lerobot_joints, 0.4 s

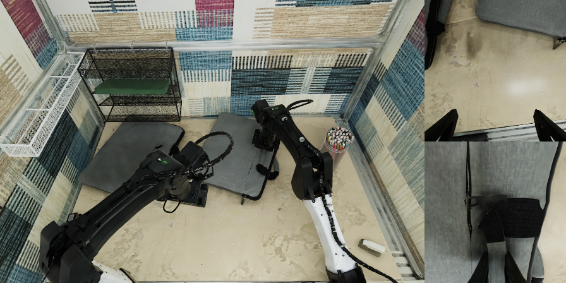R joints 18 151 148 -77 7 36, 523 -162 47, 19 -7 -98, -34 -94 0, 18. L joints -39 83 78 -71 -7 -28, 244 134 179, 25 -4 -97, -18 -98 -1, 92. Camera -124 40 876, 64 1 -77, -1 -100 -3
{"right_j1.pos": 17.7, "right_j2.pos": 150.7, "right_j3.pos": 148.0, "right_j4.pos": -76.6, "right_j5.pos": 7.4, "right_j6.pos": 36.3, "right_grip.pos": 19, "left_j1.pos": -39.3, "left_j2.pos": 83.4, "left_j3.pos": 78.1, "left_j4.pos": -71.4, "left_j5.pos": -7.5, "left_j6.pos": -28.0, "left_grip.pos": 100}

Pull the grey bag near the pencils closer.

{"right_j1.pos": 20.2, "right_j2.pos": 132.0, "right_j3.pos": 113.9, "right_j4.pos": -61.1, "right_j5.pos": 6.7, "right_j6.pos": 35.1, "right_grip.pos": 0, "left_j1.pos": -39.3, "left_j2.pos": 83.4, "left_j3.pos": 78.1, "left_j4.pos": -71.4, "left_j5.pos": -7.5, "left_j6.pos": -28.0, "left_grip.pos": 100}
